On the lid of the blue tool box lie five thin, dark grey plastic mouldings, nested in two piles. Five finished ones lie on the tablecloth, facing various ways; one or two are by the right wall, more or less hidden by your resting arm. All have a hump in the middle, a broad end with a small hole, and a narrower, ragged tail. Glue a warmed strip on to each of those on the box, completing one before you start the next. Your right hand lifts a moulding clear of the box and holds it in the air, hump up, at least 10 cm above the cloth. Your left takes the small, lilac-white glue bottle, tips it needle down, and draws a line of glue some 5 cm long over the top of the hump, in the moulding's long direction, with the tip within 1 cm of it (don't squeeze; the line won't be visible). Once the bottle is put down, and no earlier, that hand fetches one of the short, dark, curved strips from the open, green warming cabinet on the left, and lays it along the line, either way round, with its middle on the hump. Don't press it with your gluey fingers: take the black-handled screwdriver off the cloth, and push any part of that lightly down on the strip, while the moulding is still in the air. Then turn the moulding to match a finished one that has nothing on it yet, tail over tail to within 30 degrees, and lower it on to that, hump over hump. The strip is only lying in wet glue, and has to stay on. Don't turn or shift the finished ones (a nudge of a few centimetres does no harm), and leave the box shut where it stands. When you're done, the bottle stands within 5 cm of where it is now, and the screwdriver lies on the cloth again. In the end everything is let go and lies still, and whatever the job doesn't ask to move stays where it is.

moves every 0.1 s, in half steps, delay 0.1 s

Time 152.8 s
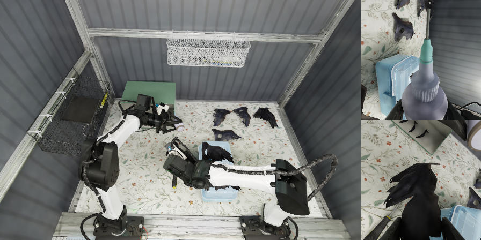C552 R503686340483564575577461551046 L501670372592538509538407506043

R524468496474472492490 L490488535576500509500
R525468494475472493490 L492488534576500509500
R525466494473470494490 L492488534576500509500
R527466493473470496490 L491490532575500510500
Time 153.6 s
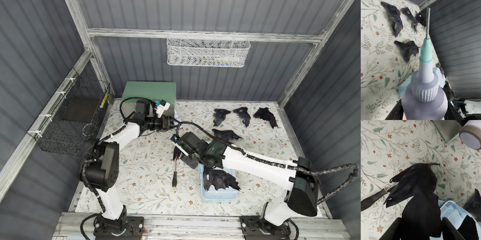C552 R512681341476583550558471576046 L500676376592534521540418459043

R529460493476474510490 L494504533568498510500
R529460493476474512490 L495510535569500511500
R527460491477476514490 L497518535569500511500
R529460493476476518490 L498524532569500511500
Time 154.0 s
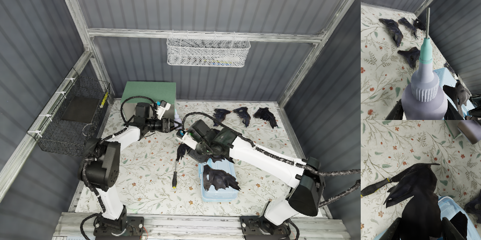C552 R517679343471588537552482584046 L501678378592530525539431439043

R529458493475476521490 L497526530568500510500
R532456494476478524490 L501524529571500511500
R530454495476478529490 L502522527573500510500
R530452496474478536490 L504524524573500510500
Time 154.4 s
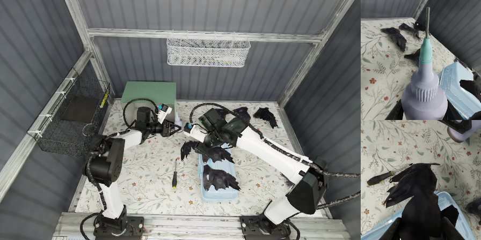C552 R524675346464590524547495588046 L501685380592527527538449423043

R531450498472478543490 L505524522571500511500
R530446515472478555490 L507524521570500509500
R528446529472480564490 L506522519570500509500
R533452557478478576490 L506524517568500510500
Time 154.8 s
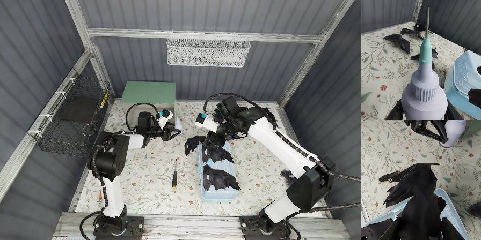C552 R532669351447584512543514589046 L501692381593524529535470411043

R534456573485478585490 L506524513566498508500
R527470590504472589490 L507524510559498506500
R515476598519466593490 L509528510551496507500
R487498590530462587490 L507538508537496505500
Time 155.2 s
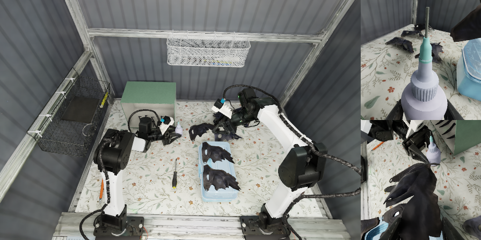C552 R542669367422563505532533589046 L501699381593521530533490406043

R468512584535460581490 L506548506527494504500
R458520560528468560490 L503546503516492503500
R462518546522476543490 L501538502510492505500
R475496519516484531490 L502514506514492504500
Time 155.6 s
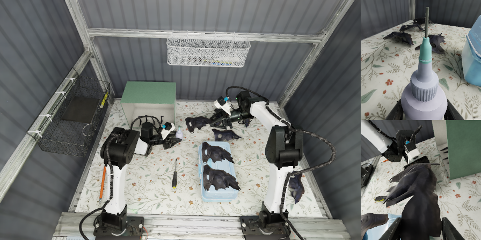C552 R539678382408538497509530595046 L502709380593521530531494405043

R482474504512490524490 L502498508516492503500
R489468493504494520490 L503494510515492501500
R493472492499496517490 L503492510515492501500
R493474492499496517490 L503492510515492501500
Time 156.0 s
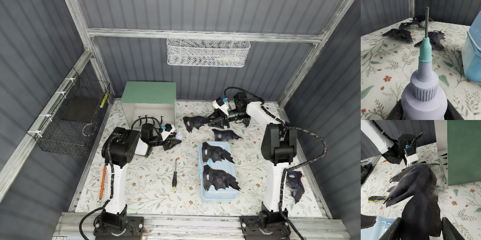C552 R537680384406534495504524597046 L502711380593522529531494405043

R493474492499496515490 L503492510513492502500
R494476494498498513490 L502494506511492501500
R496482495497498511490 L499496504509494501500
R498488494496498508490 L499494504506496500500
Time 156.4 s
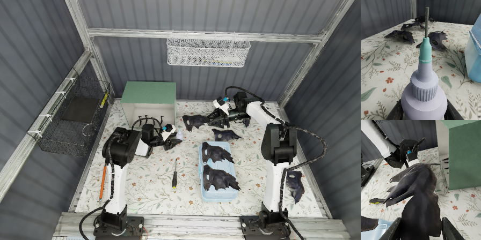C552 R537678384405530495502523597046 L502711381592521532533498406043

R499494496 L499494504
L501496502
R500504500
R502506499
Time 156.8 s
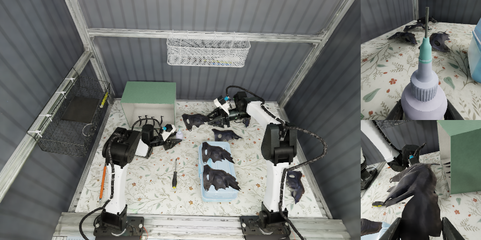C552 R536676383404527494500524597046 L502710381592520534535501406043

R501506502
R501508502
R501508502
R501506502
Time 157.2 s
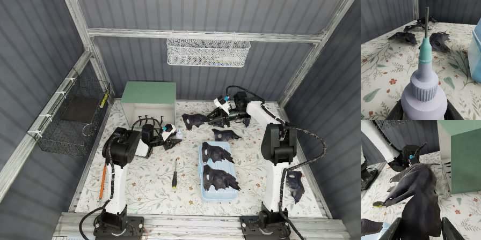C552 R536676383404527493500524597046 L502710381592520534535501406043

R500504500
R500504500
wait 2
L500504500502500499500
L501510502504500499500
L501520502
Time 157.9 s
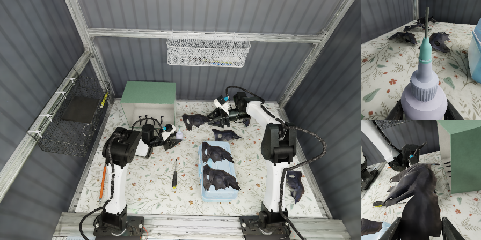C552 R536676383404527493500525597046 L502710381592520534535501406043

L500528500
L500526500500500500500
L500520500500500500500
L501510502
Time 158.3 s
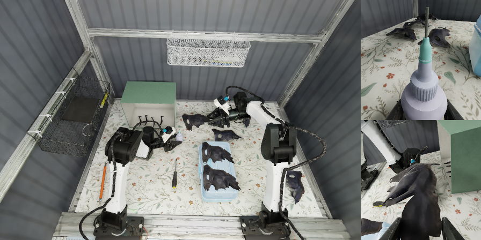C552 R536676383404527493500525597046 L502715381592521534535500406043

L501506502
L501502504502500499522
L501500504502500499522
L501500504502500499514
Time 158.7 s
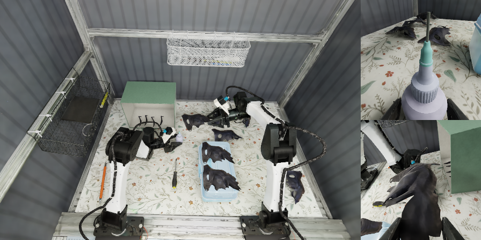C552 R536676383404527493500524597046 L502715381592521534535500406058

hold
hold
hold
L491496497502504499500
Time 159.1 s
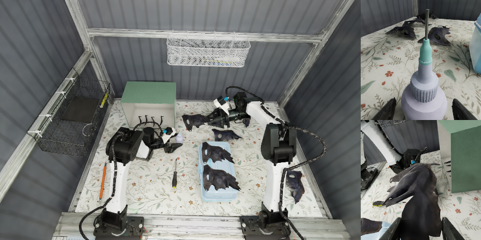C552 R536677383404527493500525597046 L502716381592521534535500406065

L484492488502506499500
L460492481500504500500
L440492477496500501500
L429494481489492504500
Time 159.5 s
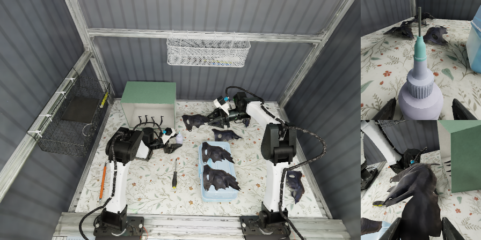C552 R536677383404527493500525597046 L500717379592521533533500406065

L434484490487488504500
L439490511477470507500
L437500533468456512500
L432506549464442518500
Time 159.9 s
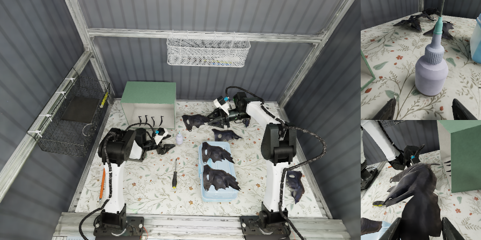C552 R536677383404527493500525597046 L491717380589525539542495409065

L425508560462434521500
L425504566468430523495
L425500575470428524495
L432490577476432524493
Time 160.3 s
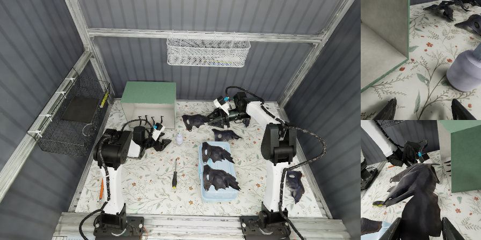C552 R536677383404527493500525597046 L482719387572541556566487426062

L437482573481434525493
L449480563485440524493
L452476560486442521493
L455472556490446520493
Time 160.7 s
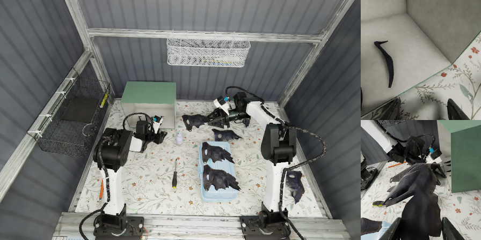C552 R536677383404527493500525597046 L476719398548554569585491448052

L456468554491448518493
L461462563499452517493
L463454573507454515493
L473450572514464510493
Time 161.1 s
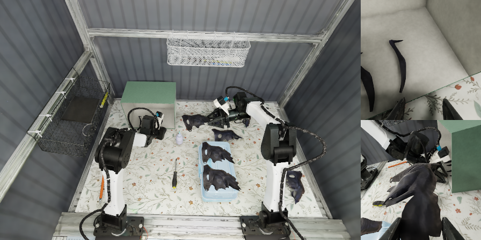C552 R536677383404527493500525597046 L476719402533563570592494462041

L500500500500500500500
L500500500500500500500
L491506492
L489504493
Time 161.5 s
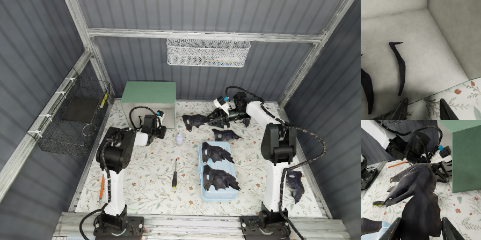C552 R536677383404527493500525597046 L476719403531564570593494464035

L489506493
L493506492
L493504492
L493506492
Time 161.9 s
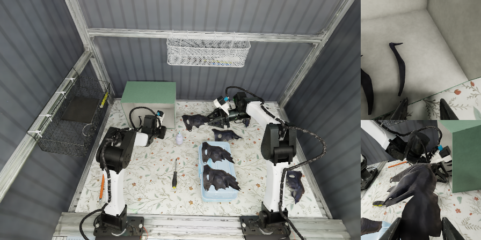C552 R536677383404527493500525597046 L476718403531563571593494464035

L493506492
L494504494
L493498498
L496496499
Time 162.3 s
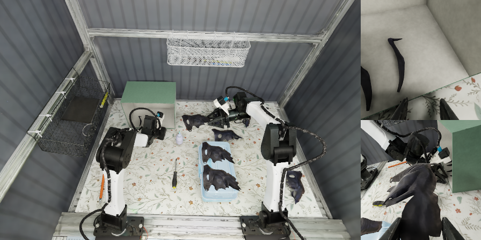C552 R536677383404527493500525597046 L476720402531564570593494464035

L496494501
L497494503
L497494503
L499494503
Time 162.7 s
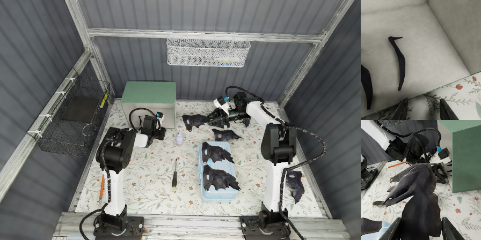C552 R536677383404527493500525597046 L475720401531564570593495464035

L501494502
L501494502
L501494502
L500490494498500501500
L498486488494500502500
L498464488496500501500
L499442492500500500500
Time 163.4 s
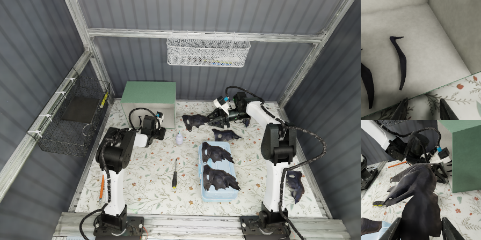C552 R536677383404527493500525597046 L475720401531565570593495464035

L497440503504498501495
L491454511505496503495
L485474530509492503493
L478480549514490504493
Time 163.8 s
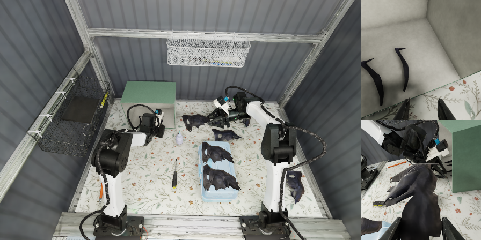C552 R536677383404527493500525597046 L475713401531562572593495464030

L473486561514488506495
L472500564514488506500
L477518547506490506500
L483526533502492506500
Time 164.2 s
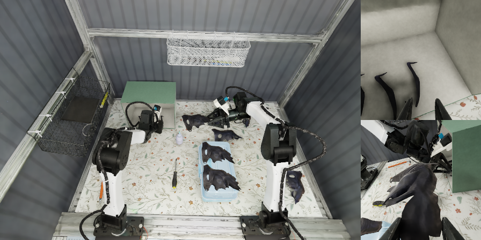C552 R536677383404527493500525597046 L472710408528558576594498467024

L489516525501494504500
L494506521
L495504516
L495504516
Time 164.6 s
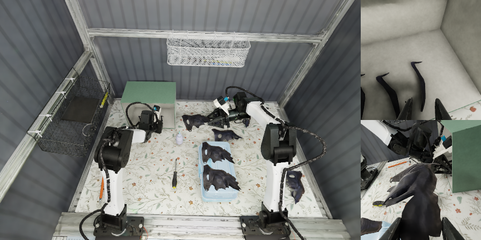C552 R536677383404527493500525597046 L471712409527558577595499468024

L495506516
L494506514
L495506512
L496504506
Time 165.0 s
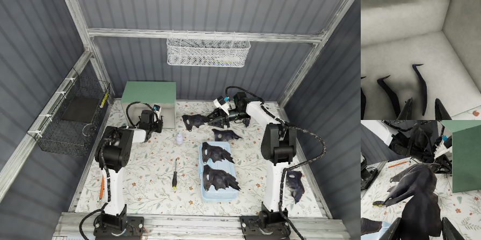C552 R536677383404527493500525597046 L471713411526558577595500469024

L497500503
hold
hold
hold
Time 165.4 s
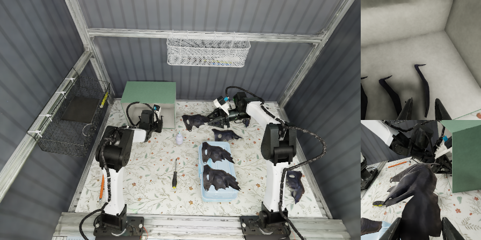C552 R536677383404527493500525597046 L470713411525558578595500470024

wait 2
L502506508500496500500
L504510513500492500500
L514518517500492500500
L524522515499492498500
L523522514499496496500
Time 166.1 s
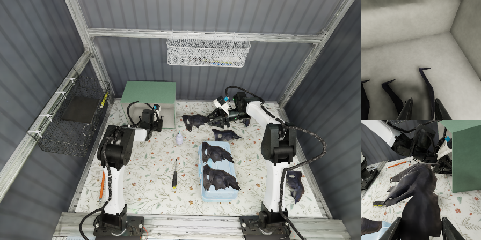C552 R536677383404527493500525597046 L469714414521558579596502473024

L526520510
L519516507
L514516506
L513510502
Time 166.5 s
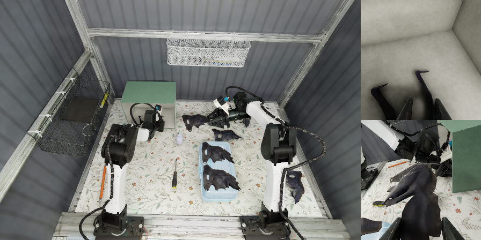C552 R536677383404527493500525597046 L471718416521558579596502474024

L513506500
L511502496
L511502496
L511502496497500497495
L511504496497500497495
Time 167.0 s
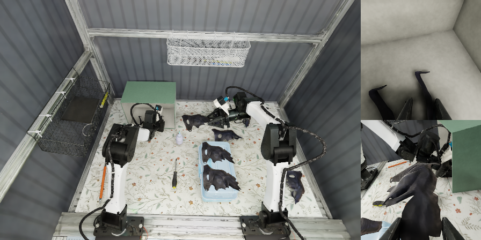C552 R536677383404527493500525597046 L471719417521558579596501474023

L511504496497500499495
L509506495497500499495
L503506495496500499495
L499506496498498501495
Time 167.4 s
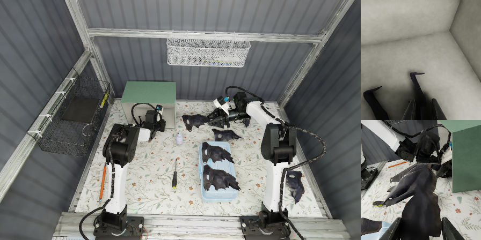C552 R536677383404527493500525597046 L473718417521557579596500474015

L497504497498498501495
L497504497498500501495
L499504496498500501495
L499504496498500501495
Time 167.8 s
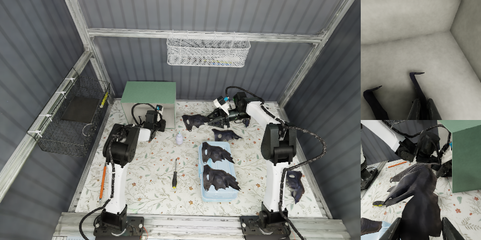C552 R536677383404527493500525597046 L473718417521557579597500474008

L499504498498500501495
L499504498498500501495
L499504498498500501508
L497496490496500501500
L494488483
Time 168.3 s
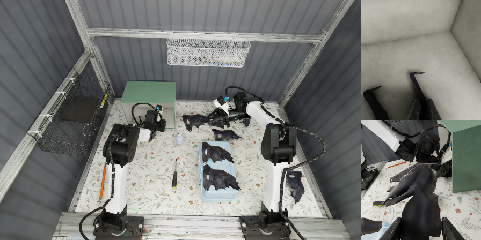C552 R536677383404527493500525597046 L473718417521557579597500474007

L494478481
L495470478
L495470478
L495470485
